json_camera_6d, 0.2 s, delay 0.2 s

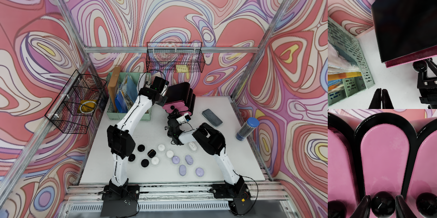R 93 22 975, 23 -73 64, 50 65 57, 30. L -23 -61 865, 14 2 99, 88 45 -13, 0. Camera 881, 0 -64 -77
{"right": {"position": [0.093, 0.022, 0.975], "rotation": [0.835, -0.184, -0.518, 0.498, 0.655, 0.569], "gripper": 0.030}, "left": {"position": [-0.023, -0.061, 0.865], "rotation": [0.452, -0.891, -0.048, 0.881, 0.455, -0.133], "gripper": 0.000}}

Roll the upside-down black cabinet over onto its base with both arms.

{"right": {"position": [0.104, 0.037, 0.990], "rotation": [0.921, 0.221, -0.320, 0.095, 0.671, 0.736], "gripper": 0.000}, "left": {"position": [-0.023, -0.061, 0.865], "rotation": [0.452, -0.891, -0.049, 0.881, 0.455, -0.133], "gripper": 0.000}}
